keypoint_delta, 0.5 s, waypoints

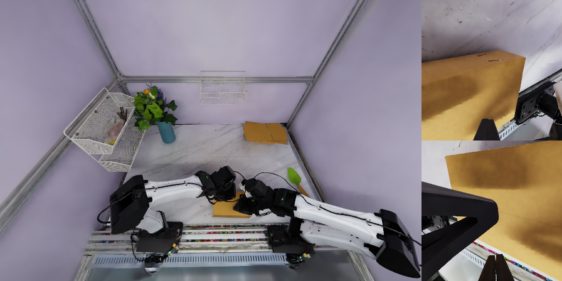R 122 701 166, -59 80 3, 80 60 -5, 0. L 114 697 220, 59 81 1, 81 -59 -1, 0. Camera 798, 1 78 63, 100 -1 0

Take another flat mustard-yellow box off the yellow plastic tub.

R497495502501501508501501508 L495499502501500501501500502
